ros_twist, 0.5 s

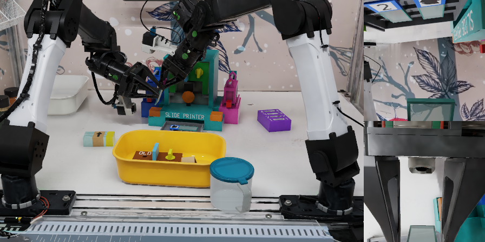R 365 45 145, 25 55 -79, 95 -28 11, 26. L 374 68 119, -22 -90 -37, 95 -28 11, 37. Camera -704 -27 467, 93 2 -37, 3 -100 0

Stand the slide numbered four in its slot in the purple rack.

right_twist: {linear: {x: 0.001, y: -0.005, z: 0.003}, angular: {x: 0.00, y: 0.02, z: -0.03}}
right_gripper: {position: 0.019}
left_twist: {linear: {x: -0.005, y: 0.041, z: 0.016}, angular: {x: 0.07, y: -0.12, z: -0.11}}
left_gripper: {position: 0.035}
